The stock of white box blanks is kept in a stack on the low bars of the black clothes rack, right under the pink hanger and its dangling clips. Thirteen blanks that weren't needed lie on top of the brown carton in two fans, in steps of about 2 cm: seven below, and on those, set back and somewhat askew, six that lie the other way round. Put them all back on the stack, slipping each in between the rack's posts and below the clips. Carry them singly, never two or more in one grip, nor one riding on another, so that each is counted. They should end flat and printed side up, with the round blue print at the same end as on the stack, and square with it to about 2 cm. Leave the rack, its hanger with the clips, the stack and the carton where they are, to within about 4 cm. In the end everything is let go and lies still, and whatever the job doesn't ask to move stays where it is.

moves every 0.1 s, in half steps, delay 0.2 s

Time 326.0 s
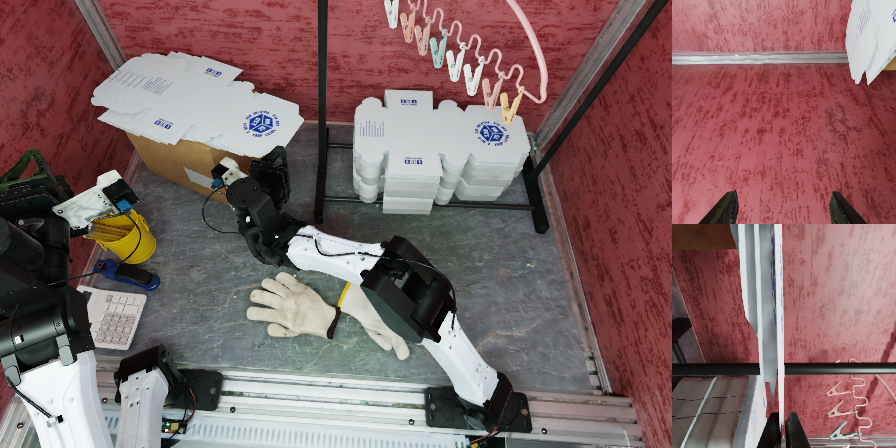C560 R478651383518500598502400500001 L399610340474500597501600500054

R498492500
R498486500500500500499
R499462496502502502499
R499444492
R499428480503500505499
R501420468503498505499
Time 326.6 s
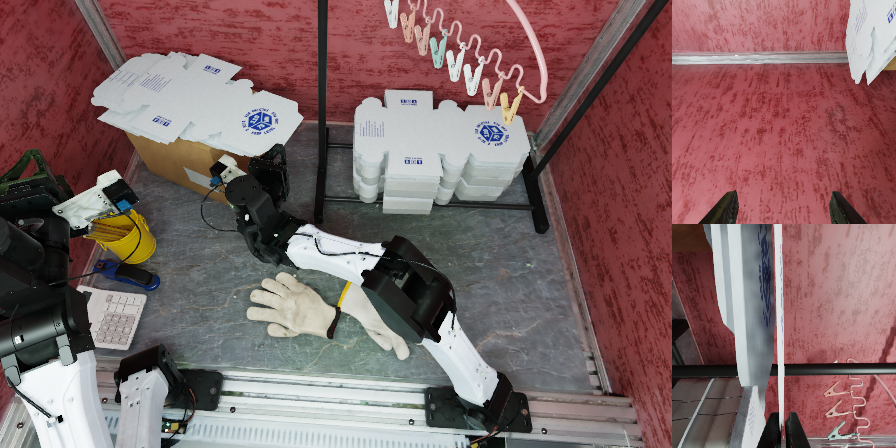C560 R477648383518500598503400500001 L399610340474500597501600500054

R504418450505494507499
R508412438506488511499
R525422431506482511499
R539442431505476509499
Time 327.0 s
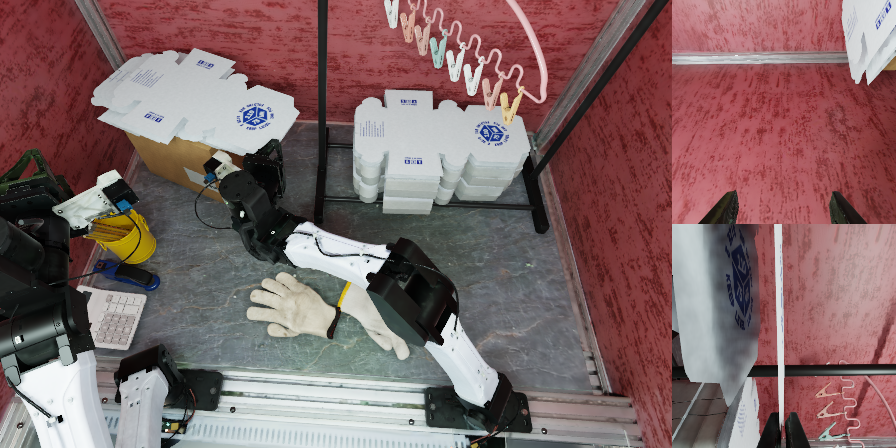C560 R476642379515500599504400499001 L399610340474500597501600500054

R554462440505472507499
R561470447505470507499
R566474454505470509499
R569474458507472509499
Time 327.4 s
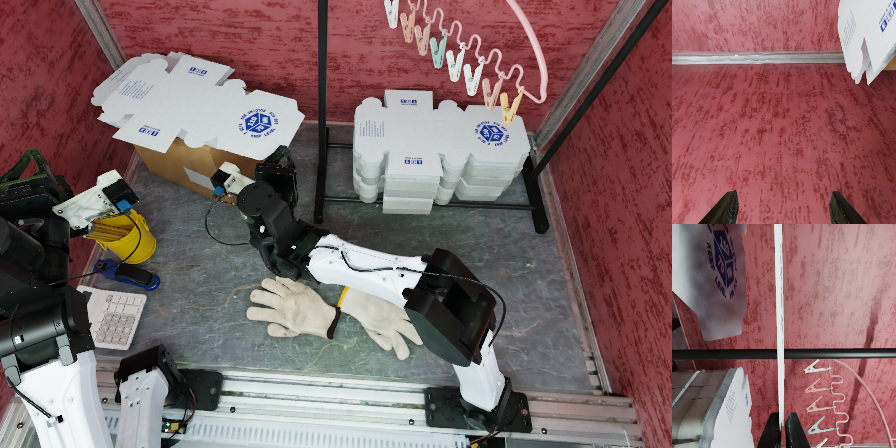C560 R484639370504501600502400501001 L399610340474500597501600500054

R578474468507476509499
R581478473507478509499
R579480474505478507499
R577484474505478507499
